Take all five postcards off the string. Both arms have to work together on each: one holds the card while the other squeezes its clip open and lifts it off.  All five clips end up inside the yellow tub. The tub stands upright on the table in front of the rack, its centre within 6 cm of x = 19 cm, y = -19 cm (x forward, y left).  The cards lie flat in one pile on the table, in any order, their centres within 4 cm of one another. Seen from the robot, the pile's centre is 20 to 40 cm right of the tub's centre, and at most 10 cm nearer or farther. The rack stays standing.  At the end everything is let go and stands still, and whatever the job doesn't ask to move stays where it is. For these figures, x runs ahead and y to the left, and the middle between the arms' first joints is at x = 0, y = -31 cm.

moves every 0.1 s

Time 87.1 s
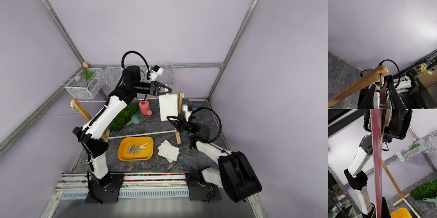C550 R504611328409465521500551586002 L507583348599504490496428431018

R500519490497501497499 L500496497512500500490
R500523488496501496499 L500493495523499499490
R499518490496500497499 L500492493532499500490
R499513494497500497499 L500492490536499500490
R499510497497499498499 L500489491528499499490
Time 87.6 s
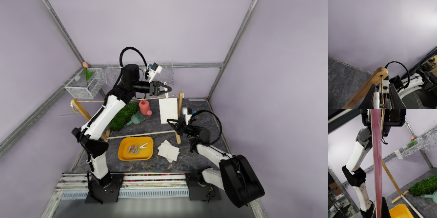C550 R504615326408467522502552586002 L507581349600506493497449414018

R499509497497499498499 L500490495517499499490
R499509496497499498499 L500485496509499498490
R499509496497499498499 L500480497506499497490
R499507497497499499499 L501482499503499497490
R499504497 L503490501501499498490
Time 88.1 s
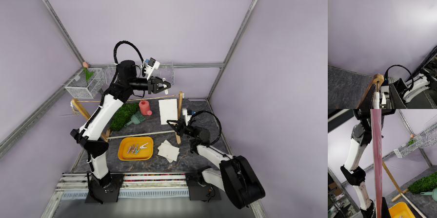C550 R504617325408469523503553585002 L506574348600503496497462408018

R499502498 L505500503
R500501499 L505504503
L505503502
L505501500
L505501499
